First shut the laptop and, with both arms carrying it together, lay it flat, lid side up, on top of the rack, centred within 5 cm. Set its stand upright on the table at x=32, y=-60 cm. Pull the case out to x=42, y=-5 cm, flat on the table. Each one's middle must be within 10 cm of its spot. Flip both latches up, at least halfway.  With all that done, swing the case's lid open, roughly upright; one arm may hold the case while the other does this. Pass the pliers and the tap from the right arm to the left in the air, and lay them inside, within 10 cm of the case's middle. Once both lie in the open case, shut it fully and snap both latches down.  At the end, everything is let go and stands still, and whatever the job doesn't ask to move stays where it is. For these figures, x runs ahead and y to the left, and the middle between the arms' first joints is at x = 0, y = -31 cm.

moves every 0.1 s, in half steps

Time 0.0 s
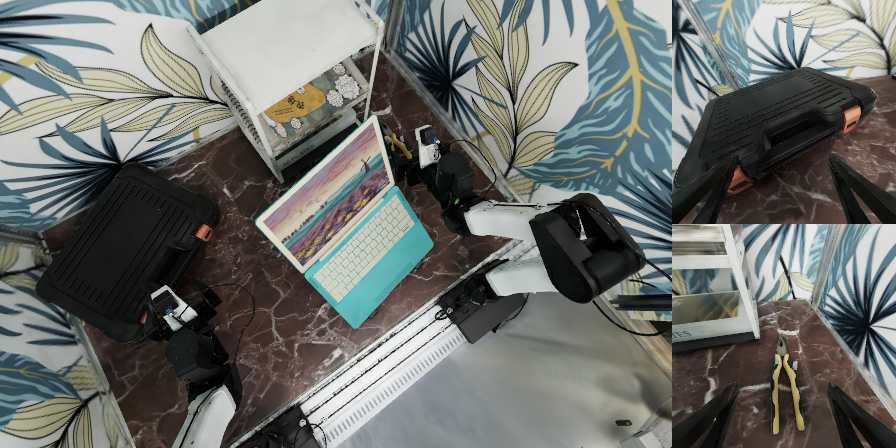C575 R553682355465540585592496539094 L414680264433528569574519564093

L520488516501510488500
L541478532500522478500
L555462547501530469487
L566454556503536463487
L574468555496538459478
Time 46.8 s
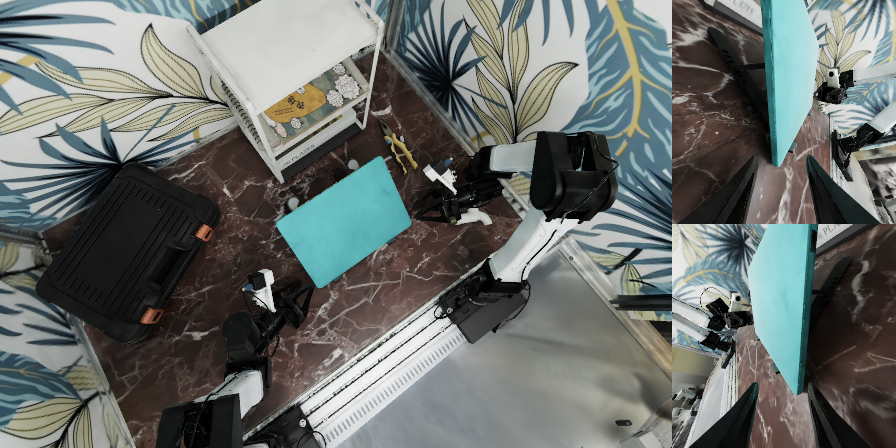C575 R555693314409531473506574567053 L490692269559531574564426480048

R461528505 L517522543
R460528499 L511520541499494502500
R466524504 L505518535499492502500
R471520507 L503516531499492502500
R477512513506504502500 L502516526497492501500
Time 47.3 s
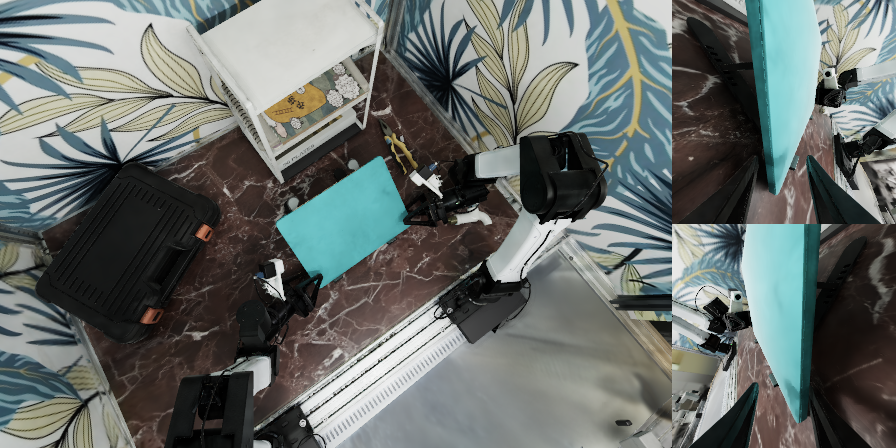C575 R548697312410531470506577563053 L494694274560531574564426479048

R478510514508502503500 L500516524497492501500
R479510513508502503500 L499516523496492502500
R479510510506502502500 L502516523496494502500
R480508508506502502500 L500518522496494502500
R485504512509502501500 L497520515494494501500
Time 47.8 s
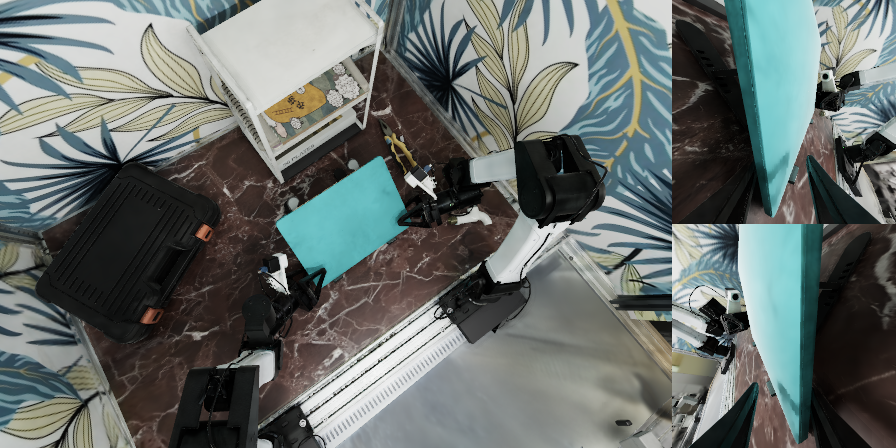C575 R545698311410531471506578563053 L496694278559530575564426479048

R490504515509500501500 L493522507494494501500
R494502516508500503494 L492518504494494501494
R494502513508500503494 L492518504494494501494
R494502513508500503488 L492516504494494501488
R494504513508500503488 L494514506497496501488
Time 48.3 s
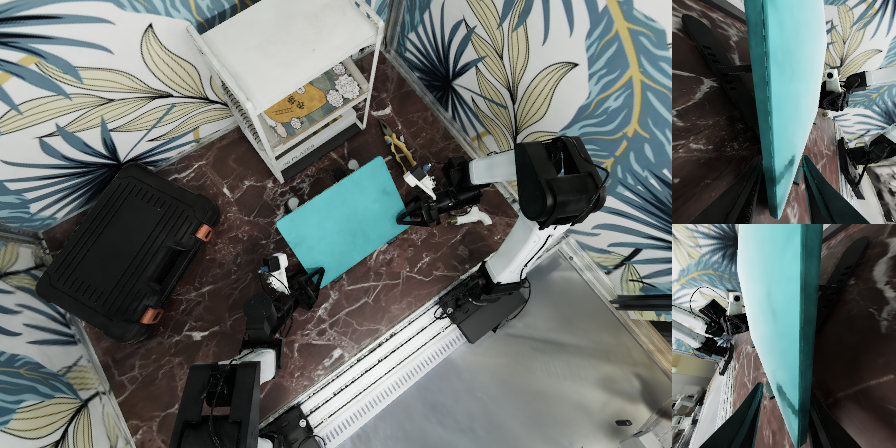C575 R545698312409531472507577564041 L495696278558532575565426481037

R496502509506500502488 L495508504499496502488
R497502508504500501488 L498502503500498500488
R498500506502500501488 L499498502500498500488
R499500502499500502488 L497502501499498502488
R498496499497500501488 L497504501497498501488
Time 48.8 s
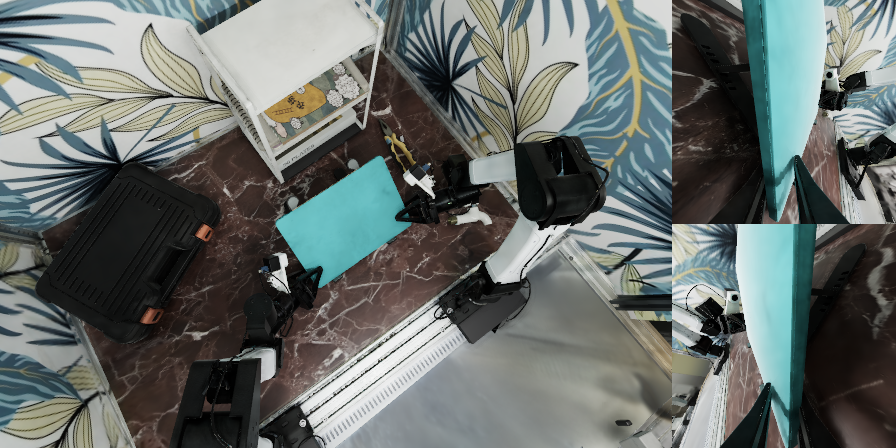C575 R544699313409532473506574567025 L495696278558531575564426481023

R498496499497500501494 L497504501497498501494
R498498499497500501494 L497504501497498501494
R498498499497500501494 L497504501497498501494
R499498497497500501504 L497506501497498501504
L497506501
L497504501
L497504501
L497504501
L498506499
L498504499
L498504499
R499478497494502501500 L497484498
R499458497494502501500 L496464499497500498500
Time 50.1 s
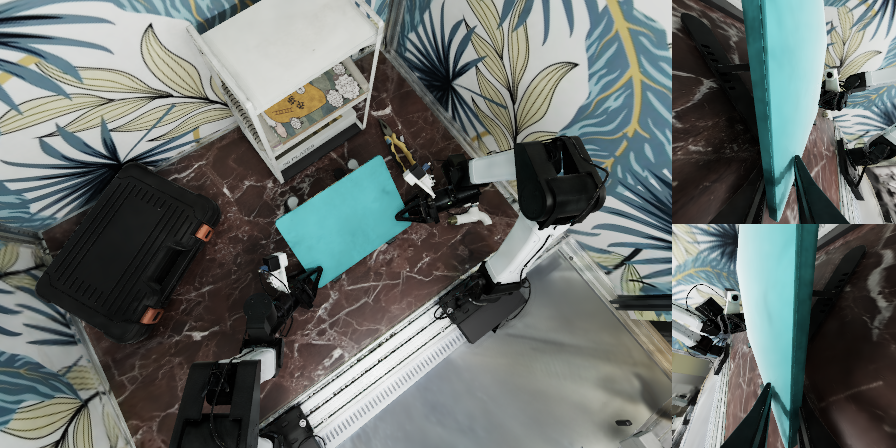C575 R544698313410532472506575566025 L495696278558532575564425482023

R496428495488506504500 L494434498495500489500
R492400497485510504500 L490410501498500484500
R488384499482516509500 L489394505501502477500
R486382503478522512500 L487390508501500469500
R485392504474526514500 L485390512502500465500
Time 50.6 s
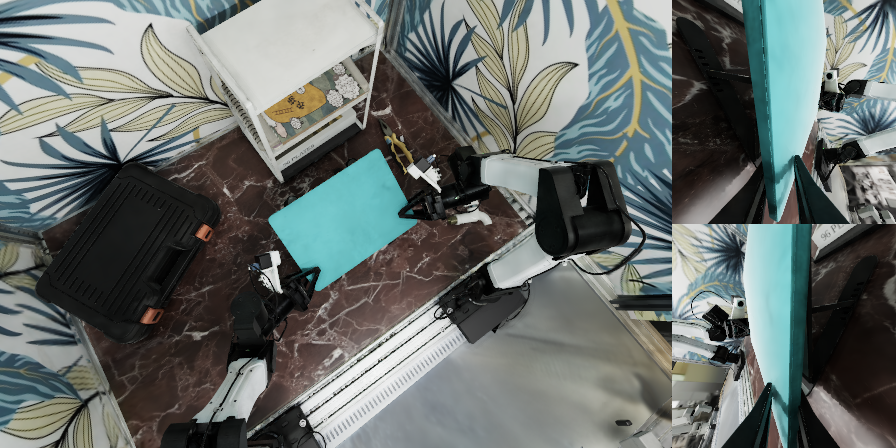C575 R543684311409532474512582556023 L494684276563531571554416489023

R484400506470528516500 L484390513503498463500
R484410506473526515504 L483388518506496466500
R486418507478524514500 L481384521510494471500
R487420508481522514504 L481378525515492474500
R488420511486520514500 L479374527517488475500
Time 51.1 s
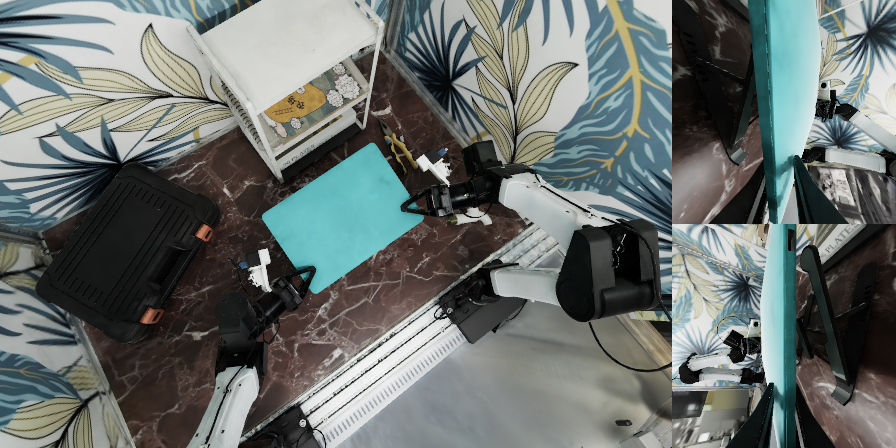C575 R542670310405525484518592534020 L493673275567526569535406502022

R487416515490520515500 L482370527520488477500
R489412517492518516504 L486366524520486477500
R491400518496518517500 L489356524522484478500
R493390522499518516500 L493348522523484480504
R497380522502518518504 L496338521527480482500
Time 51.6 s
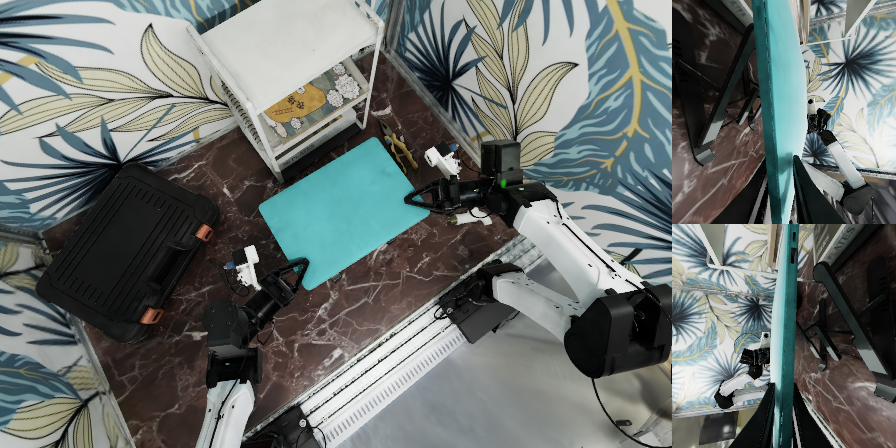C575 R541657309402519493518598511017 L490659278563520575519402510020

R500372524507518519500 L503336517526480483500
R505364528513518521500 L511334512526480486500
R508354532520518521500 L520330509528480487504
R512342537527518521504 L527326506530482491500
R509364533537512517500 L522358503531490494500
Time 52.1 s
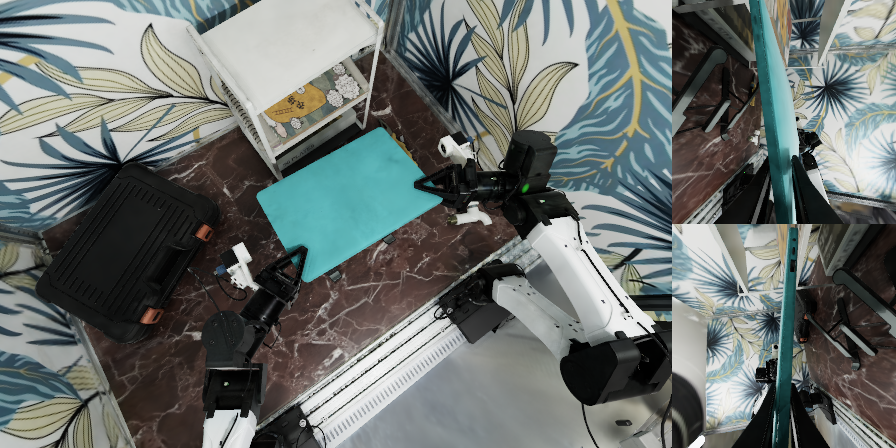C575 R543642312401511503511599491014 L491640280550516585509401513018

R510362528541512518500 L523356501531490497500
R512360532539512517504 L526354508529488496504
R517342540539514517500 L532336514531484497500
R512354532548510515500 L522354510533490498500
R510354538546510514500 L522368514528488497500
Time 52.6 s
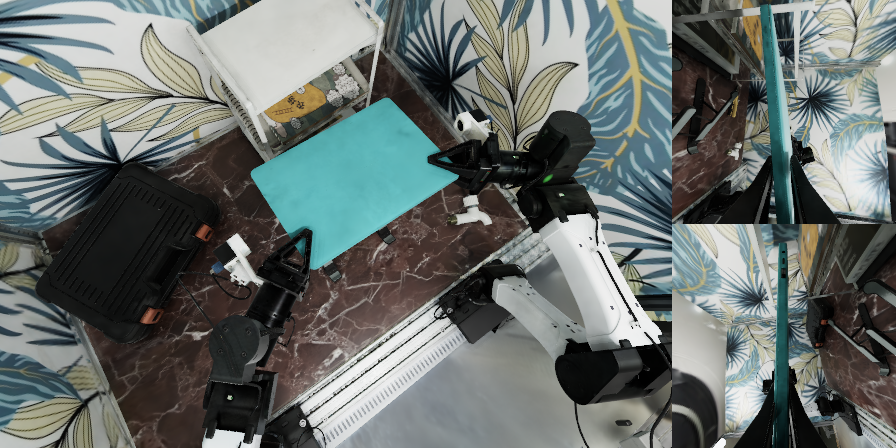C575 R544627317400505508504599487013 L493622284538511592506401509016

R511364548540512512500 L526380522524488497504
R514356569537516510500 L531374540521484497500
R515348578535518509500 L532372553521484497500
R514356587533520508500 L528384562520484499500
R513368593529520507500 L524396569517482499504
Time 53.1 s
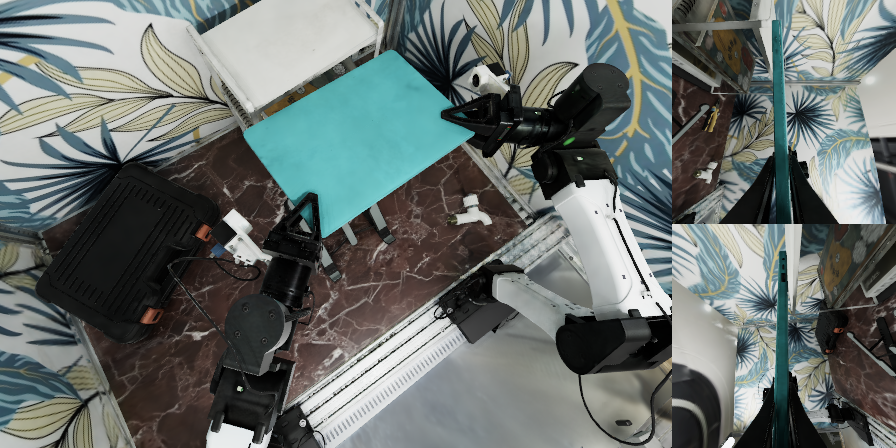C575 R545611330400501509500599489013 L496604295523507597501400507014

R510384593526520505500 L523412571515484503500
R511392592525520502500 L524422569514486504500
R510404572525520502500 L522436553514490504500
R507410572525522502500 L519442554513490506500
R504416577523522501500 L516446559510488507500
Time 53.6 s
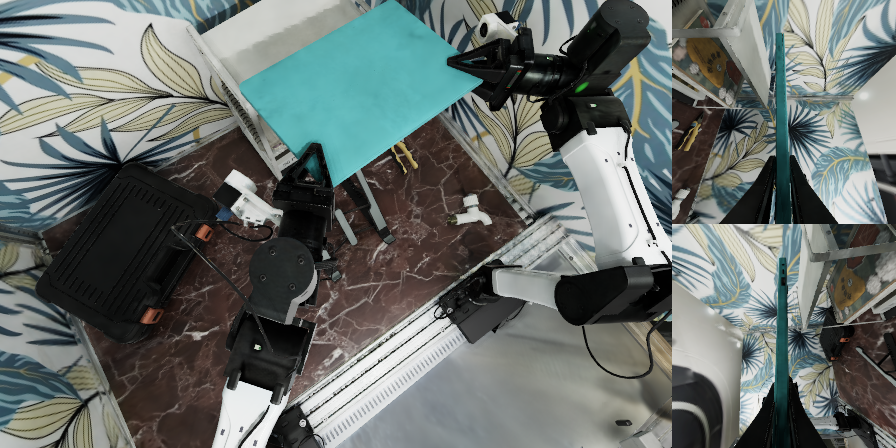C575 R545601345401501510499599490013 L496595308510506599499400506013

R503418574523522501500 L515450556511492505500
R495420579525522502500 L511452558511490505500
R490424580523522501500 L507456558511488505500
R489424577525522502500 L506456552511488505500
R481430579525524502500 L500462553513486506500
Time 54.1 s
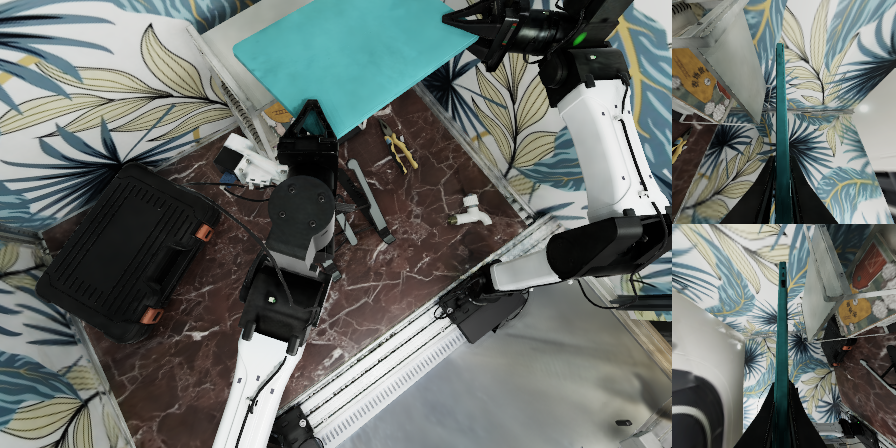C575 R542597359401501510500599489013 L495590320498507600499400507013

R473434580525524502500 L493466553513484506500
R474434574525524502500 L494466549513486506500
R465438573527524503500 L486472546513484506500
R459444569526522505500 L477478545513482506500
R460442560526522505500 L473478540513484506500
